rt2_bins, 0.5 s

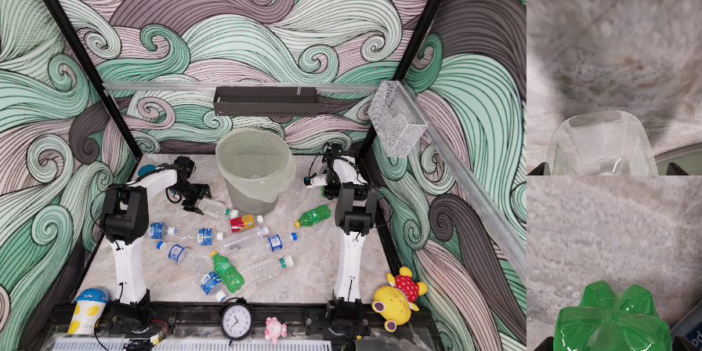R 498 -362 40, 15 -11 -98, 98 -8 16, 75. L 418 175 39, 4 -40 -91, 94 -28 17, 79. Camera -127 -71 879, 64 0 -76, 1 -100 0

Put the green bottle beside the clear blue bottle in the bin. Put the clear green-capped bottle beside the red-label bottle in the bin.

0 128 128 128 129 127 128 121 128 128 128 129 129 129 112
